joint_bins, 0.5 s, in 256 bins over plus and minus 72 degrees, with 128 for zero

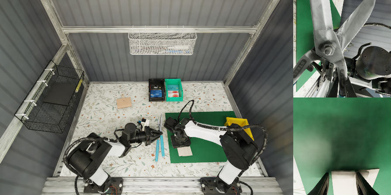R joints 44 101 60 -52 6 39, 209 -120 18, 2 -10 -99, 10 -99 10, 42. L joints -35 92 22 59 43 -93, 233 2 128, 20 -97 -16, 20 -12 97, 13. Camera -108 61 900, 61 2 -79, 0 -100 -2

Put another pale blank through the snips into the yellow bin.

127 123 133 119 126 135 62 128 128 128 128 128 128 0
